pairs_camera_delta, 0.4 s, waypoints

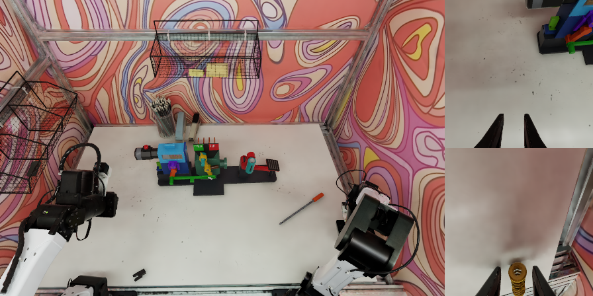R 434 324 848, 19 80 56, 97 -6 -23, 34. L -342 159 781, 4 4 100, 100 6 -4, 22. Camera 880, 0 -64 -77

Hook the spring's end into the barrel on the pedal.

R: position x=+0 y=+0 z=+0 rotation rx=+0.0 ry=+0.0 rz=-0.1 grip=-30 | L: position x=+0 y=+0 z=+0 rotation rx=+0.0 ry=+0.0 rz=+0.1 grip=+1
